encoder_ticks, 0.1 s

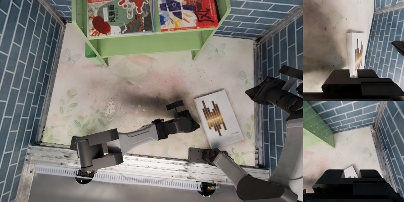R joints -28 81 72 -49 -24 -13, 307 -402 168, 61 12 -78, -8 -97 -21, 9. L joints -71 119 66 21 -2 -91, 145 -232 52, 31 -79 -53, 18 -49 85, 0. Camera 144 1 756, 15 1 -99, 9 -100 0
1725,2972,2864,1492,1778,1900,9,1242,3404,2803,2289,2024,1014,0

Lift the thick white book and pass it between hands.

1595,2956,2691,1525,1678,1487,6,1242,3473,2821,2318,2014,1001,0
